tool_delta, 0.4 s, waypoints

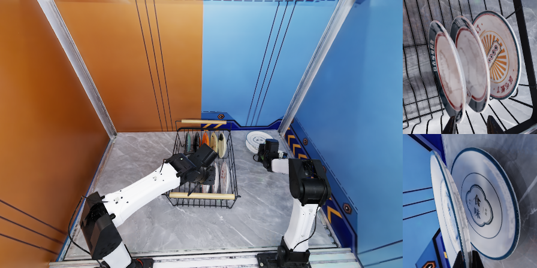R 369 776 652, 13 53 84, -9 85 -52, 5. L 36 640 378, 33 86 38, 94 -26 -24, 30. Camera 852, 1 71 70, 100 -1 0

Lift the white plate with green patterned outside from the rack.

R500498500500500500495 L496494502503498501501
